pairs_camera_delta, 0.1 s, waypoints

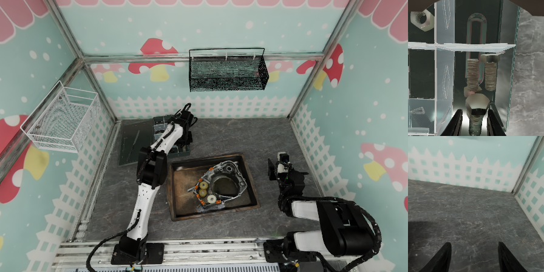R 346 119 882, -1 -64 77, 99 -10 -8, 54. L -120 42 1042, -7 37 93, 98 -15 13, 26. Camera 886, 1 -62 -79

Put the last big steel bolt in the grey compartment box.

R: position x=-10 y=+19 z=-25 rotation rx=-7.7 ry=+1.0 rz=+9.5 grip=-27 | L: position x=-2 y=-1 z=-5 rotation rx=+0.2 ry=-0.4 rz=+0.2 grip=+1
